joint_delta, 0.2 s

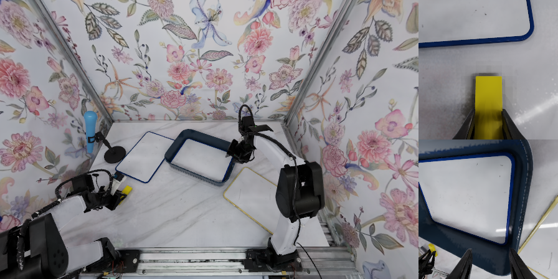R joints 12 107 88 -56 -19 40, 388 -166 121, 17 37 -91, -39 -82 -41, 41. L joints 25 76 26 -19 26 48, 252 344 18, 50 -25 -83, -46 -89 0, 28. Camera -62 -58 794, 64 -1 -77, -1 -100 0

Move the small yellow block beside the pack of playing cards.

L508470544423496494472
